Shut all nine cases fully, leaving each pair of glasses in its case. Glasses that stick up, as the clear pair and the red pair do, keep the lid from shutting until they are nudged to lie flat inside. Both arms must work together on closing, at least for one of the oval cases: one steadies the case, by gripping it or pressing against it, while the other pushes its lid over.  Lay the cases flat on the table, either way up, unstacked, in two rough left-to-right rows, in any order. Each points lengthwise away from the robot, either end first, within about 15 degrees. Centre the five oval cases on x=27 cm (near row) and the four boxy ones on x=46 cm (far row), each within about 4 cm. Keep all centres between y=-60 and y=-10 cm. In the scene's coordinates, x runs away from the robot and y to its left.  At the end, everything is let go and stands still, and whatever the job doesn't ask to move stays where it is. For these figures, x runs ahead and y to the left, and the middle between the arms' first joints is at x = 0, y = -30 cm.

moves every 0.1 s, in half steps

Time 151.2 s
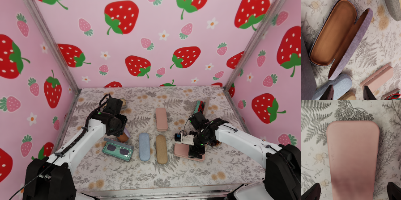C549 R558690327483598503521501598088 L468671348513590543529456585040

L497524486490496499500
L497524486490496499500
L497526486490496499500
L497524488492498499500
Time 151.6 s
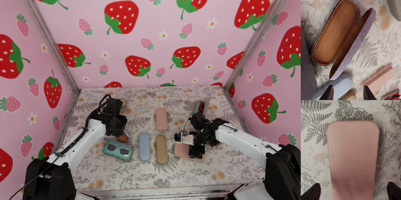C549 R558690327483598503521501598088 L467672348513590541528457586040

L497520490492498501500
L500512496
L500508498
L500506500
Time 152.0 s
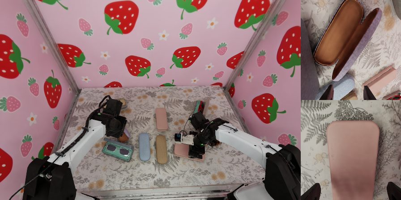C549 R558690327483598503521501598088 L467673347513591540527458587040

L500506500
L500504500
hold
hold
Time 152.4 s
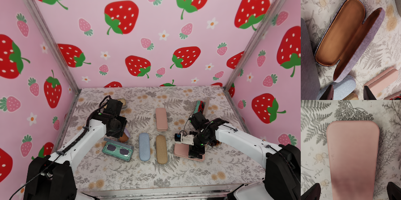C549 R558690327483598503521501598088 L467674347513591539527459587040

hold
R500508500
R500514500
R500534500
R500552500
R500558502
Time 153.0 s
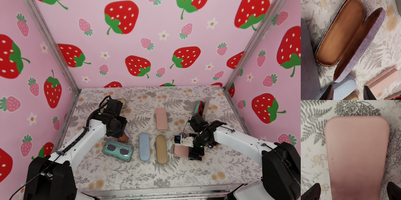C549 R558696325484599501521503598088 L467674347513591539527459587040

R497554506
R495536512506500501500
R493520515506500503500
R493508515506500501500
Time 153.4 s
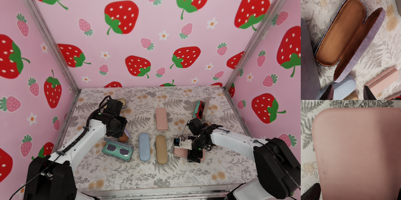C549 R558701326484599501521502598088 L467674347513591539527459587040

R497504510
R498504504502500500460
R500504504502500500460
R500504502502500500479
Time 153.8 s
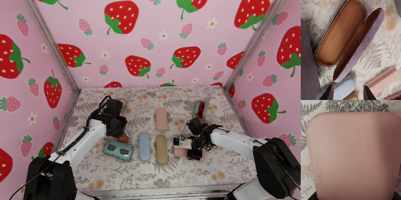C549 R558701326483599502521501598069 L467674347513591539527459587040

R500502502502500500479
R500504502502500500479
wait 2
R502496500
R502490500
R500474504500502500490
R499458510500506500490
R496448526500516498490
R492442545502526500490
R490454565502540500490
